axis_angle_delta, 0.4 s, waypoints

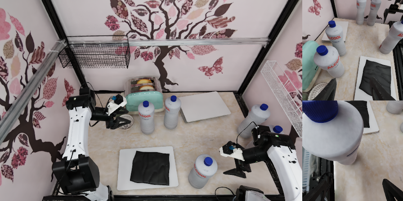R 140 -221 191, 7 66 -75, 99 -12 -1, 94. L 302 208 317, 23 -84 -49, -96 -27 1, 54. Camera -128 87 918, 66 1 -75, -1 -100 -2

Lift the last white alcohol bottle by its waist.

right position: -1.9 0.8 0.4; rotation: 0.82 -0.10 0.57 2.4; gripper: 9.5
left position: 0.0 0.0 0.0; rotation: -0.99 -0.07 -0.14 0.1; gripper: 5.4
